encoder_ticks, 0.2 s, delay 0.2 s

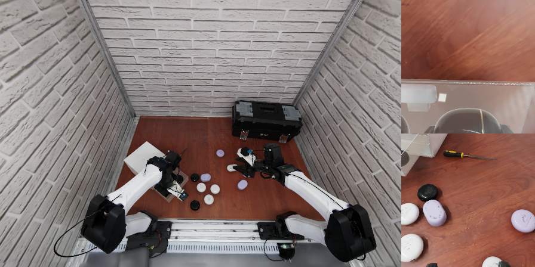R joints 17 66 38 -13 -41 -30, 268 -111 157, 35 79 -51, 91 -41 -1, 43. L joints -25 71 47 -65 0 100, 167 225 74, 0 0 -100, -81 58 0, 45. Camera -121 81 877, 63 -1 -78, 0 -100 2
2242,2803,2483,1896,1578,1704,43,1768,2853,2579,1303,2043,3188,45

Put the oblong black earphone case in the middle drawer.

2242,2803,2483,1896,1578,1704,43,1768,2853,2579,1305,2043,3188,57
